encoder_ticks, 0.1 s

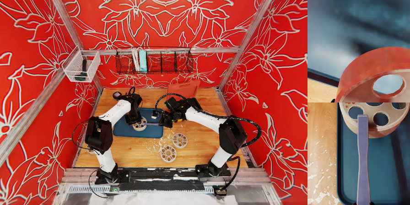R joints 38 96 71 -37 -24 -37, 275 -4 126, 8 59 -80, 99 -16 -2, 12. L joints -24 104 83 -70 0 -41, 305 170 98, 0 -1 -100, 30 -95 1, 41. Camera -143 45 865, 64 -2 -77, -5 -100 -2
2481,3143,2859,1622,1769,1627,12,1773,3231,2995,1255,2048,1580,41

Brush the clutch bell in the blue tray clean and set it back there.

2534,3163,2922,1569,1811,1684,0,1774,3231,3001,1250,2048,1505,20
